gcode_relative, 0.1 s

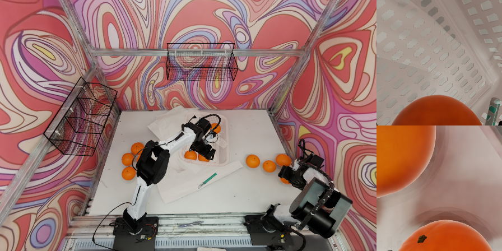R 204 -464 33, 31 -9 -95, -57 -81 -11, 72. L 330 -36 74, -3 -36 -93, -68 -68 29, 90. Camera -119 65 881, 63 -1 -77, -1 -100 0

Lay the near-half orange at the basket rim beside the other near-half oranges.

T1 G91 G1 X0.0 Y0.0 Z0.0 A0.0 B0.0 C0.0 S73.1
T2 G91 G1 X-0.9 Y-1.0 Z0.3 A-0.4 B0.1 C0.0 S89.6
